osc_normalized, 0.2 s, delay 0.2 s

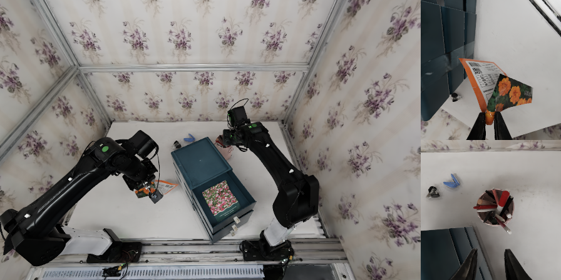R 406 -167 226, 57 15 -80, 9 -99 -13, 30. L 190 143 247, 18 -14 -97, -61 76 -23, 8. Camera -140 -69 866, 65 -1 -76, -1 -100 0

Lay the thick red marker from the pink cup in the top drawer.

[0.076, -0.006, -0.033, 0.001, -0.026, -0.042, 0.32, 0.000, 0.000, 0.000, 0.000, 0.000, 0.000, 1.00]
